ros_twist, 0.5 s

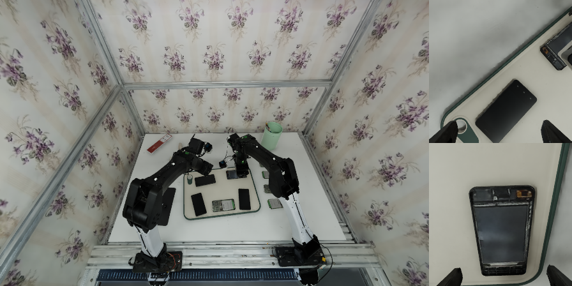R 417 -91 54, 1 0 -100, 100 9 1, 78. L 400 108 126, 40 -28 -87, -58 -82 0, 78. Camera -123 60 899, 67 -2 -75, -4 -100 -1

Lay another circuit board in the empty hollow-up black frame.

right_twist: {linear: {x: -0.059, y: -0.102, z: 0.001}, angular: {x: 0.32, y: 0.00, z: -0.10}}
right_gripper: {position: 0.067}
left_twist: {linear: {x: 0.000, y: 0.000, z: 0.000}, angular: {x: 0.00, y: 0.00, z: 0.00}}
left_gripper: {position: 0.078}
